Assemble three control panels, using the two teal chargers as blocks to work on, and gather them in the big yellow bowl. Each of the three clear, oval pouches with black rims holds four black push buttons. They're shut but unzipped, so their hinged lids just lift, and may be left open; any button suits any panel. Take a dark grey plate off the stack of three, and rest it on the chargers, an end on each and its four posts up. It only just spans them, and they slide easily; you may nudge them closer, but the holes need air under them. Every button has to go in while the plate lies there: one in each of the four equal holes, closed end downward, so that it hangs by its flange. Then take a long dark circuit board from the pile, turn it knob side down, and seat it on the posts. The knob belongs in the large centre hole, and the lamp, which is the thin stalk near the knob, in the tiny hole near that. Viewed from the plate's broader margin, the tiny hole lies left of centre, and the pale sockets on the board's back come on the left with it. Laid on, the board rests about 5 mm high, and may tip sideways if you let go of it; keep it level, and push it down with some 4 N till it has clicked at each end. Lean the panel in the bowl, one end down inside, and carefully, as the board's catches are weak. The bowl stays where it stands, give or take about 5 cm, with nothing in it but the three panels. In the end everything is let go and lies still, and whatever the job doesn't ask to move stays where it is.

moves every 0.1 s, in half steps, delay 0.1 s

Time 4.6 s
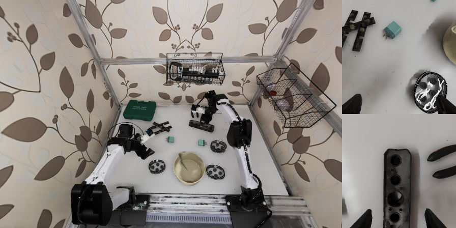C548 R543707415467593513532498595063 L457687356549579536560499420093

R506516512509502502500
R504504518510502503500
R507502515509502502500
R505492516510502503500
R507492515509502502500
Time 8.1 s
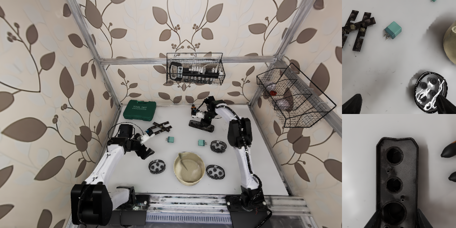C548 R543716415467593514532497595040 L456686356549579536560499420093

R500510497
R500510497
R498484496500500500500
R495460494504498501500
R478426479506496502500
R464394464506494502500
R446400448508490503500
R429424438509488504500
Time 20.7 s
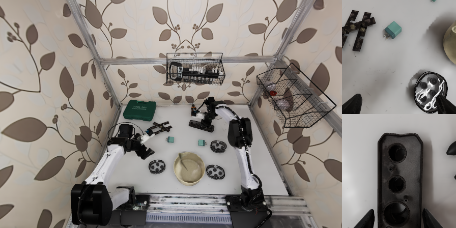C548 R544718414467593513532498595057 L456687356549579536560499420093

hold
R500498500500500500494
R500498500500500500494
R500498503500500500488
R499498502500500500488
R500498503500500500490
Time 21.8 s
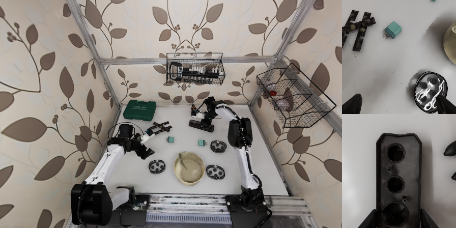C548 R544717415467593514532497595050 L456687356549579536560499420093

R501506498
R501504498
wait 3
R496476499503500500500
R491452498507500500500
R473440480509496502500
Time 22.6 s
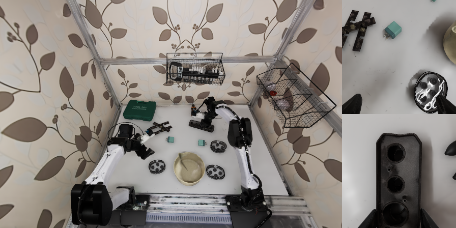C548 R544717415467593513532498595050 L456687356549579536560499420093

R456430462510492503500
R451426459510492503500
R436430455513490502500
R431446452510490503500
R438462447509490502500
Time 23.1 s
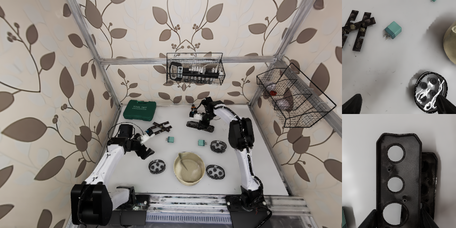C548 R537712407466593511528498596050 L456687356549579536560499420093

R436466445509490502500
R436464445510490503500
R438460449510492503500
R437460451512492504500
R440466456512492504500
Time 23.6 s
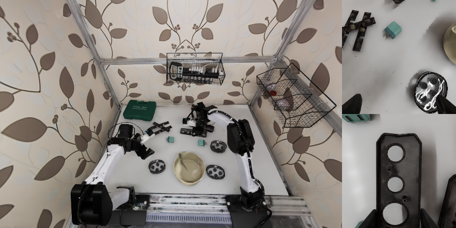C548 R525712393466594506520501598050 L456687356549579536560499420093

R448472459510494503500
R458472469510496503500
R468478479510498503500
R478482486510498503500
R483486490512500501500
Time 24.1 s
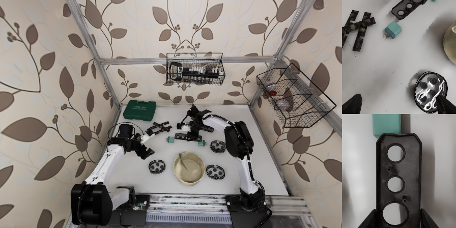C548 R516714385465594504514502599050 L456687356549579536560499420093

R483484493512500501500
R485482494512498501500
R484478495513498502500
R486480495512498504500
R488482493510498503500
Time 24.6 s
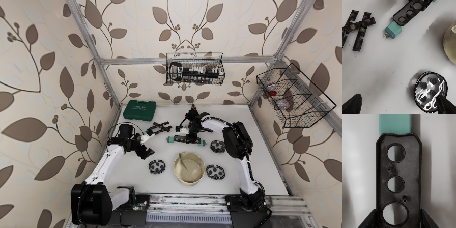C548 R514717383465594503513501599050 L456687356549579536560499420093

R486480495510500503500
R489480494509500502500
R489480494509498502500
R489480494507498500500
R489478494507498500500
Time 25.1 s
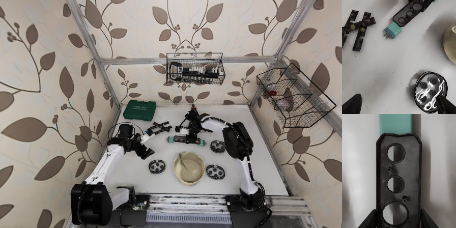C548 R514717383465594505514500599050 L456687356549579536560499420093

R489478494507498500500
R492480497506500502500
R499480502506500502500
R504486508
R504494508
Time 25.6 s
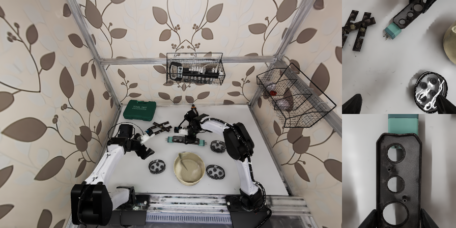C548 R512714381464593507512498599050 L456687356549579536560499420093

R504500505
R503504502
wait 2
R500508500498500499500
R502514501497502498500
R502520501
R503526502495504496500
R502526501495502496500
R502526501495502496500
R502524501
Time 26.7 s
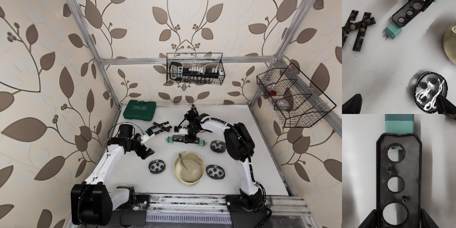C548 R512714382465593508513496599050 L456687356549579536560499420093

R502524501
R502526501
R502526501
R500522500
R500510503
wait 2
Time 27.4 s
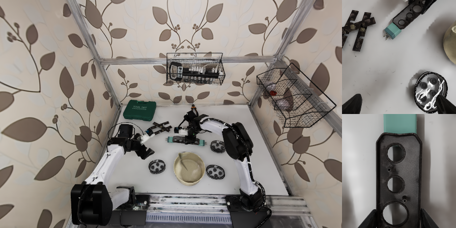C548 R512717382466594506513498599050 L456687356549579536560499420093

hold
hold
hold
R500502500500500500514
R500502500500500500510
R500500500500500500506
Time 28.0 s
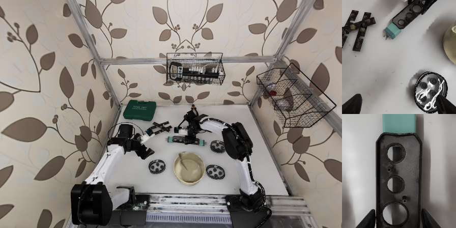C548 R512717382466594506513499599062 L456687356549579536560499420093

hold
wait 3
R502466501505502504500
R504436501510504507500
R506432502511504508500
R523420485512512511500
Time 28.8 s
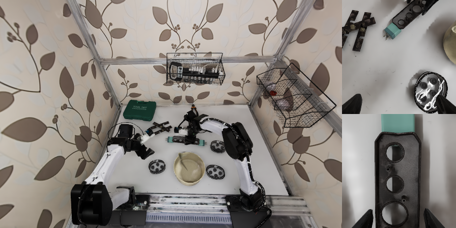C548 R513714383465593508514497599061 L456687356549579536560499420093

R541424465511520513500
R554430450508528513500
R534444468507522510500
R534450471509524512500 L505506494499506502500
R541462465509526512500 L508512489500512503500
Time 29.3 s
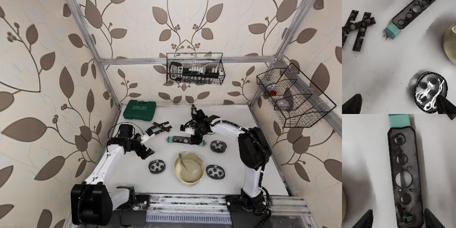C548 R520704376461591516526494596061 L456687356549579536560499420093

R562470446506532512500 L510518483501516506500
R545466466509526512500 L509516484499514504500
R540462472511526513500 L513520479501520506500
R543464469511528513500 L516526475502526507500
R558468451509532512500 L521534465501532508500
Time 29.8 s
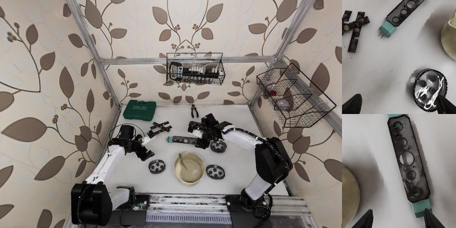C548 R530700367460588524542494591061 L458689354550580533554501416093

R544470463508526509500 L517526473501526506500
R542468466509526512500 L519524474504526505500
R547474463507528510500 L520528470504528505500
R564478447504532511500 L523534465502532507500
R547478460506524509500 L516522475502526504500
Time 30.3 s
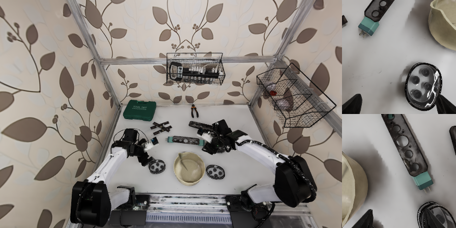C548 R540695359460585534557494582061 L461695348551583525540503408093

R547478460504524508500 L517522477504526505500
R548486456501526508500 L518524476504528505500
R554490448500526507500 L521532468501528506500
R548490451501524506500 L517530473501526506500
R531496468499516504500 L510520483499518504500
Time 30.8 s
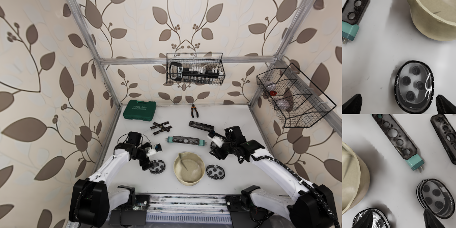C548 R550688350461580545571495570061 L464700342552584517523506403093

R527504473496514502500 L508518486499514504500
R527508473496514502500 L508516486499512504500
R527506473499512502500 L507518483499514504500
R525502473500512503500 L506518485499512504500
R521504478499510502500 L502518487499510504500
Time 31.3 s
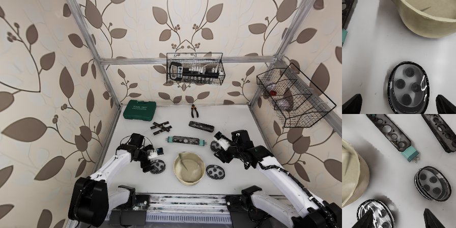C548 R555688347463580548576497565061 L466702341552584514516507402093

R519506481499508502500 L504518488496510505500
R519506481497508500500 L504516488496508505500
R517506480499508502500 L504516488496510505500
R513504482499506502500 L501514488498508503500
R508506486 L500512490498506503500
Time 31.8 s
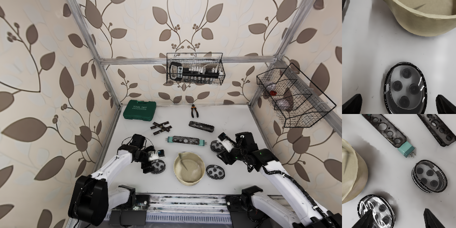C548 R558687345465579549580498561061 L467703339551585512511507401093

R504508491 L500512490
R502508491 L500508493
R502508494 L500508493
R502508494 L500508493
R501504496 L500508493
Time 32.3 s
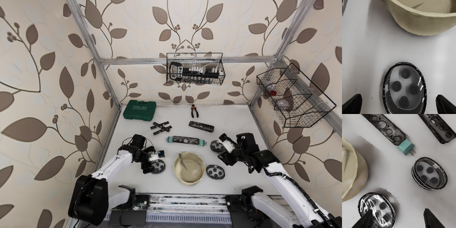C548 R559688343465580549580499560061 L467704339551585511509508401093

L499506494
L498504496
hold
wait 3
L500516500497498500500
L500528500497496500500
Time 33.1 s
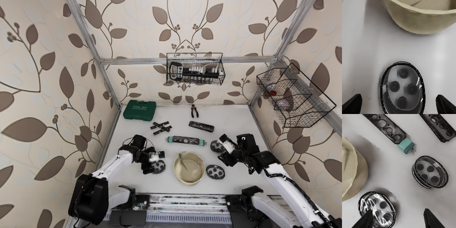C548 R559688343465580549580499559061 L467705338550586510509507401093

L502532501497494500500
L502524507497494500500
L506516512498496499500
L505514514497496500500
L504514511496496499500
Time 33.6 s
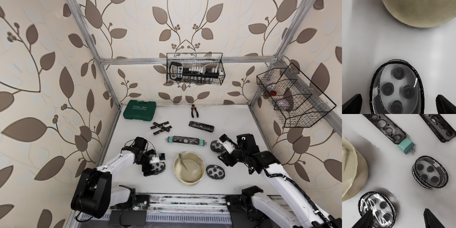C548 R559688343465580549580499559061 L467711337549587506509502400093

L504514508494496501500
L502514507494498501500
L502508507
L504500508
L504496511
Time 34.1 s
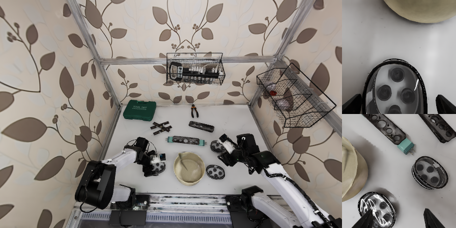C548 R559688343465580549580499559061 L467715337548588502510497401093

L504494511
L503494510
L504494508
L504494508
L504496508
L502496507
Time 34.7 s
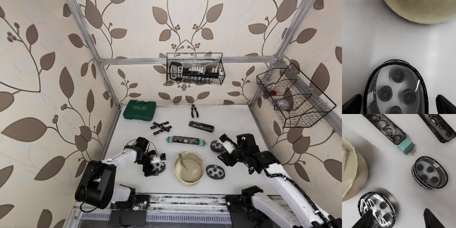C548 R559688343465580549580499559061 L467715337548588502510497401093

L501496506
L501496506
L501496506
hold
hold
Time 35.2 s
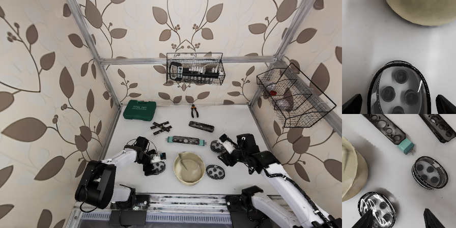C548 R559688343465580549580499559061 L467714338548588504510498401093

hold
hold
L500502497497500500495
L500500497497500500495
L498500499500500500494
L498500499500500500494
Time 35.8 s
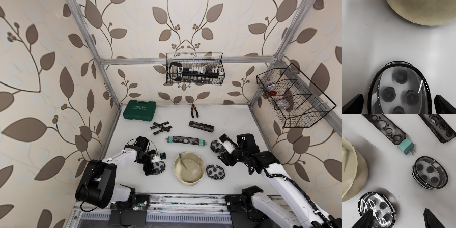C548 R559688343465580549580499559061 L467714338548588503510498401087

L500500497500500500494
L500500497500500500494
L500500497500500500494
L500500497500500500494
L500500497500500500494
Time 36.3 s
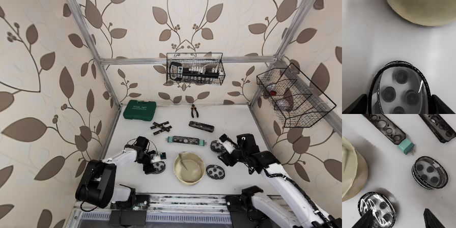C548 R559688343465580549580499559061 L467714338548588503510498401076

L500500497500500500494
L498500499500500500494
L500500500500500500494
L500500500500500500495
L500500497500500500495
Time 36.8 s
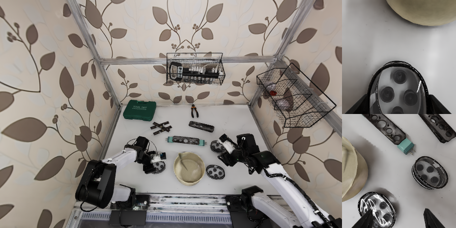C548 R559688343465580549580499559061 L467714338548588503510498401071

L498498499488498499507
L497496498480498497500
L498492499468500496500
L500488500462500494500
L500488497459500492500
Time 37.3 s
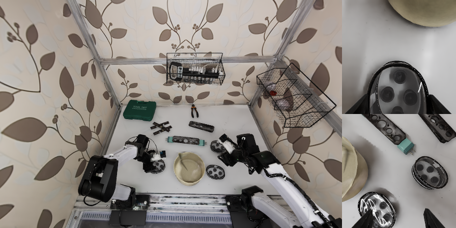C548 R559688343465580549580499559061 L467714339548588496512489401071

L502486491457502491500
L503486490453502490500
L504486488453502490500
L503486490453502490500
L503488490456500490500
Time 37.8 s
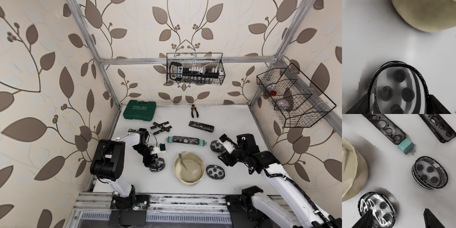C548 R559688343465580549580499559061 L467712342550583475512465407071

L502490487466500492500
L502492484478500493500
L501494481485502494500
L502496484486500495500
L502496487489500494500
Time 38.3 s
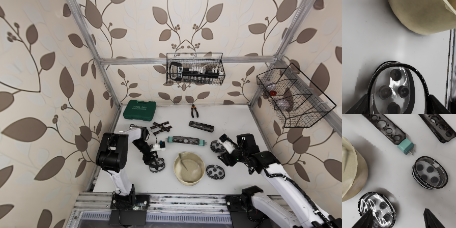C548 R559688343465580549580499559061 L467711342551578465511454412071

L501498488489500494500
L502498491491500496500
L502498494494500498500
L501498496
hold
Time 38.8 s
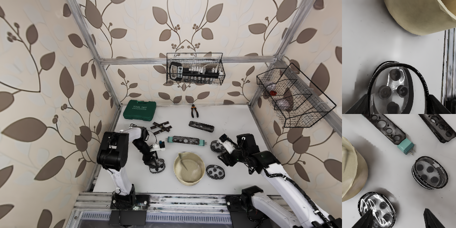C548 R559688343465580549580499559061 L467711341553576462510450414071

hold
hold
hold
L502500501500500500522
L502500501500500500522
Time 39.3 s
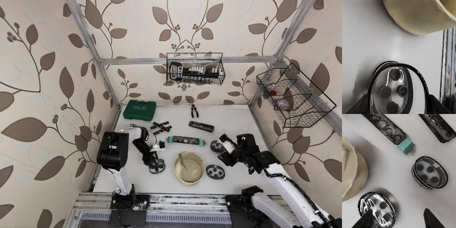C548 R559688343465580549580499559061 L467710340553576461510449414076

L502500501500500500512
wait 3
L500490507512500501500
L502480511520500503500
L500462520535500503500
L497450525547500507500
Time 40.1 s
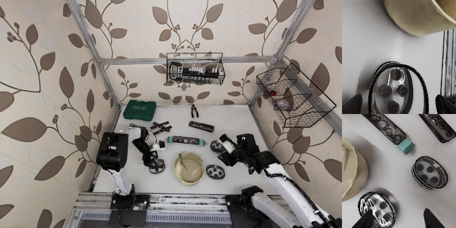C548 R559688343465580549580499559061 L467708342554577466510454412092

L491456518551496515500
L489468512550492520500
L485480507549488524500
L484484511550486527500
L483484517551484528500
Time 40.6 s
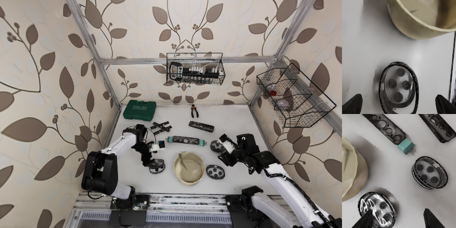C548 R559688343465580549580499559061 L467699342549587490513481403092

L482482521553482526500
L480484520553480526500
L481484523554478525500
L482486521555478523500
L485488521558476523500
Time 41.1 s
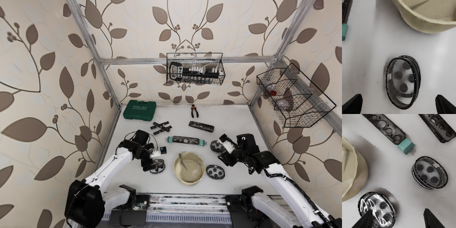C548 R559688343465580549580499559061 L466695339536592517517511402092

L487492518559476521500
L487494518560474520500
L486494519563472516500
L487492521564470515500
L489488522562470511500
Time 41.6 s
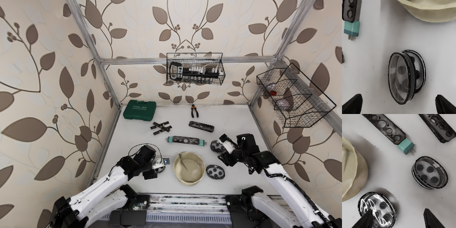C548 R559688343465580549580499559061 L465698333523588542515540410092

L489484524557470507500
L490478527553470502500
L490476530542472496500
L494476528539476494500
L498478523538480493500
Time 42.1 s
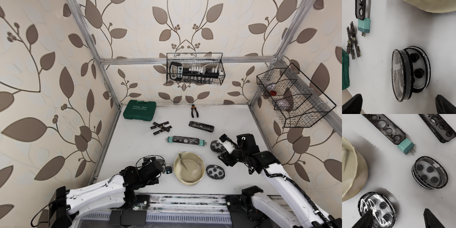C548 R559688343465580549580499559061 L465699331513578562513560421092

L502484514536486494500
L502486514532486494500
L501482518529484491500
L499480522523484489500
L499480522519486487500
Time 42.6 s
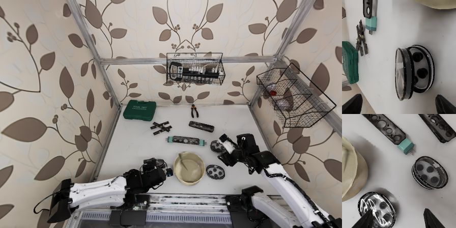C548 R559688343465580549580499559061 L465699331509571569512568428092

L500480520518488489500
L501482518517490487500
L501482518517490487500
L504484515514492491500
L503486512510494493500
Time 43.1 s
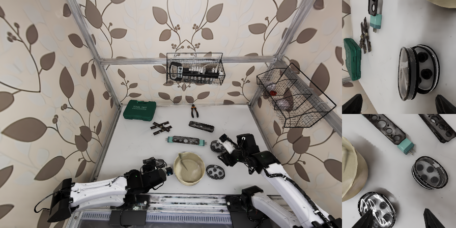C548 R559688343465580549580499559061 L465698332508568573517572432092

L504490508506498495500
L503494502
hold
hold
hold
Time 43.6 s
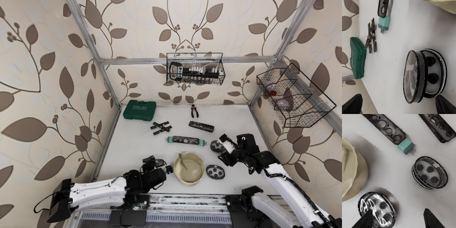C548 R559688343465580549580499559061 L465697333509565576520573435092

L498504499
L498504499
hold
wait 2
L500524503
L501544508500498497500
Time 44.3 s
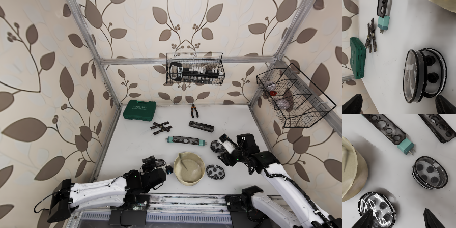C548 R559688343465580549580499559061 L465697333509565576519574435092

L499550524
L504538542499500494500
L513518549495502494500
L524506548490508490500
L528486540487510491500
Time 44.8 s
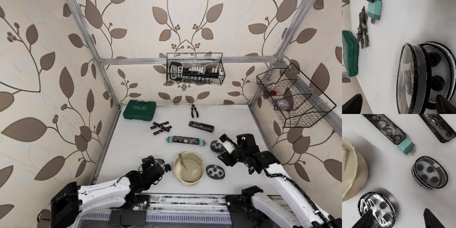C548 R559688343465580549580499559061 L461707339503567574520572434092

L526466536483512490500
L527450537484512488500
L523446539483510490500
L515466533479510495500
L509476532478510496500
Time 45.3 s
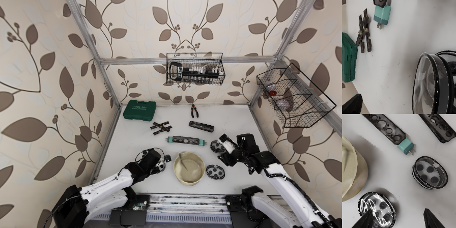C548 R559688343465580549580499559061 L462701347507573568523565427092

L509486519484510495500
L511486518486510495500
L511486518488508496500
L511484523488506496500
L511484518494504495500
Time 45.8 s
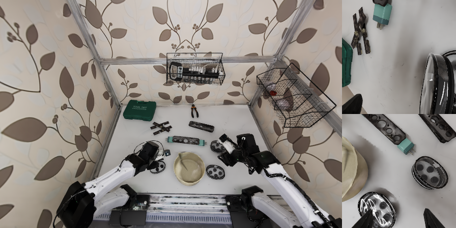C548 R559688343465580549580499559061 L462699352507580560522557421092

L508488516495504494500
L507490515494504495500
L505490521494502495500
L509488524495502494500
L509488522496502495500
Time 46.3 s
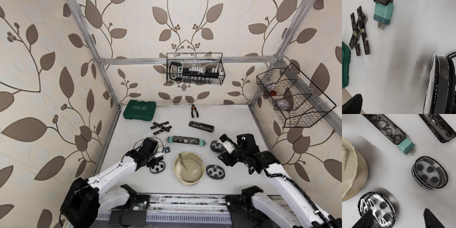C548 R559688343465580549580499559061 L461699355508582557522554419092

L510486517498502493500
L511486513499504494500
L510486510499502494500
L508488509
L508488509
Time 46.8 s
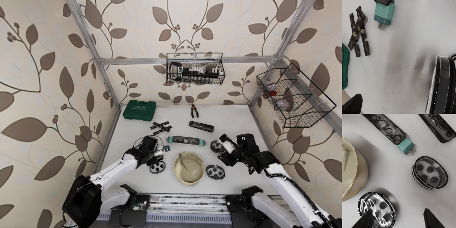C548 R559688343465580549580499559061 L461699356508583555522553418092

L508488509
L508490506
L505494504
hold
hold
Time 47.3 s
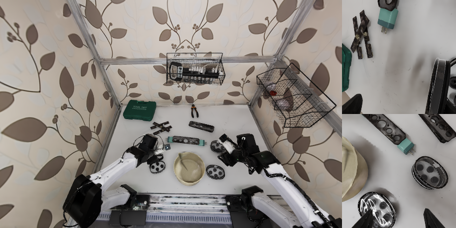C548 R559688343465580549580499559061 L462698357510583555522552418092

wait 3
L500500507503500500500
L499500514
L499502522506500499500
L501500526508502499500
L501498528510502500500
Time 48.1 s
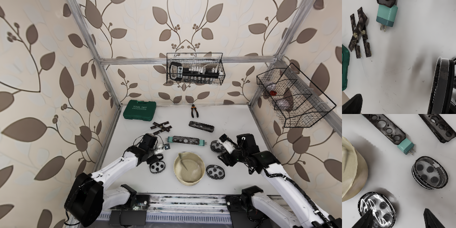C548 R559688343465580549580499559061 L461699358509583554523551417092

L503500530510502500500
L503506530508502499500
L503506530507502498500
L502512531507502498500
L502516531507502498500
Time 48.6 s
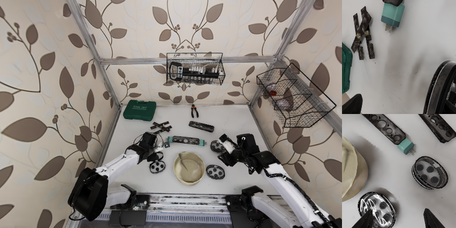C548 R559688343465580549580499559061 L461701363509582556523553418092

L503522530507502498500
L503526527507504498500
L502530521507504498500
L502534514
L503506500
